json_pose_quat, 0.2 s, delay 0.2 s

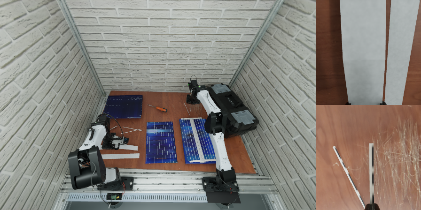R 567 -215 83, 35 -9 -93, -20 -98 1, 2. L 200 357 68, -1 0 -100, -100 -2 1, 29. Camera -122 63 878, 64 0 -77, 1 -100 0
{"right": {"position": [0.567, -0.215, 0.083], "rotation": [0.025, 0.978, -0.100, 0.180], "gripper": 0.002}, "left": {"position": [0.200, 0.357, 0.068], "rotation": [0.003, 0.715, -0.699, -0.006], "gripper": 0.029}}

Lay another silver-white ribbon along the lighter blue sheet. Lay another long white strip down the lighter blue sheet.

{"right": {"position": [0.569, -0.215, 0.091], "rotation": [0.026, 0.976, -0.104, 0.190], "gripper": 0.000}, "left": {"gripper": 0.025}}
